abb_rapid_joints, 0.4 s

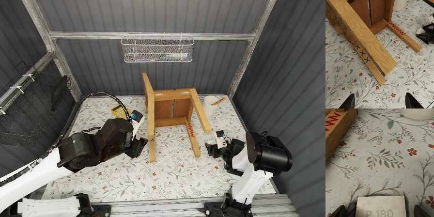R joints -17 103 15 54 -28 -18, 338 -324 13, 83 24 -50, 28 -96 -1, 77. L joints -60 63 71 -50 -19 -17, 204 70 293, 64 -43 -64, -56 -83 0, 58. Camera -121 -5 805, 68 -3 -73, -2 -100 2
T_ROB_R: MoveAbsJ [-17.0,103.3,14.6,54.3,-28.4,-18.0], vmax, fine, tool0;
T_ROB_R: g_MoveTo 77.1;
T_ROB_L: MoveAbsJ [-59.5,63.1,70.6,-50.1,-19.5,-16.7], vmax, fine, tool0;
T_ROB_L: g_MoveTo 57.8;

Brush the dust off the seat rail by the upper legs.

T_ROB_R: MoveAbsJ [-20.2,91.4,23.2,32.2,-33.9,-19.9], vmax, fine, tool0;
T_ROB_R: g_MoveTo 77.6;
